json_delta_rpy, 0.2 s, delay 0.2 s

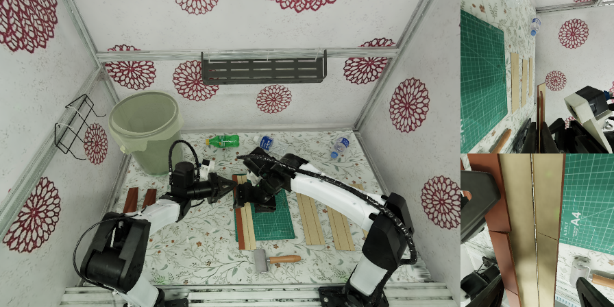R 253 2 173, 1 43 -90, -3 -90 -43, 77. L 338 40 179, 25 -94 -24, 0 -25 97, 4. Camera -104 68 878, 64 -3 -77, -7 -100 -2

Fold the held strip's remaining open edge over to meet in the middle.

{"right": {"position": {"x": -0.2, "y": 2.3, "z": 2.4}, "rotation": {"roll": 3.6, "pitch": -0.4, "yaw": -0.6}}, "left": {"grip": 0.00}}
